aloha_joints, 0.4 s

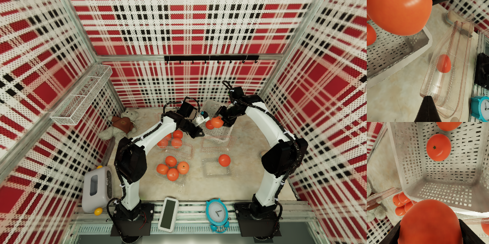R joints 12 112 112 -68 -17 49, 433 -160 219, 29 36 -89, -48 -74 -46, 66. L joints -35 114 101 -45 37 13, 346 -55 199, 0 -73 -68, -86 -35 38, 0. Camera -51 54 796, 64 0 -77, -1 -100 0
[-0.608, 1.987, 1.765, -0.785, 0.639, 0.226, 0.00, 0.203, 1.950, 1.957, -1.185, -0.296, 0.860, 0.69]

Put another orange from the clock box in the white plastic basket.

[-0.608, 1.987, 1.765, -0.785, 0.639, 0.226, 0.00, 0.189, 2.021, 1.804, -0.941, -0.373, 0.820, 0.62]
